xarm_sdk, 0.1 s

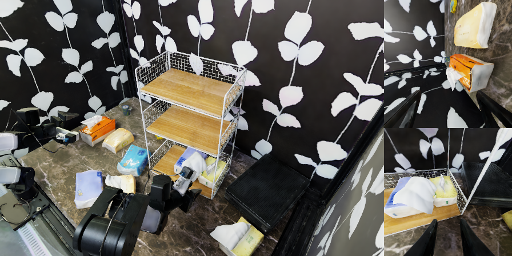R 401 -199 88, 93 -7 -36, -7 -100 1, 42. L 286 396 147, 93 5 -37, -37 -2 -93, 95. Camera 7 -513 800, 59 49 -64, 64 -77 0
right.set_servo_cartesian([401.2, -198.7, 88.1, 177.8, -68.8, -1.9])
right.set_gripper_position(377)
left.set_servo_cartesian([285.7, 396.0, 147.4, -111.7, 0.0, -87.0])
left.set_gripper_position(848)

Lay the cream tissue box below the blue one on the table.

right.set_servo_cartesian([412.6, -196.4, 88.2, 177.3, -68.4, -1.1])
right.set_gripper_position(373)
left.set_servo_cartesian([285.7, 395.9, 147.4, -111.7, -0.1, -87.0])
left.set_gripper_position(850)
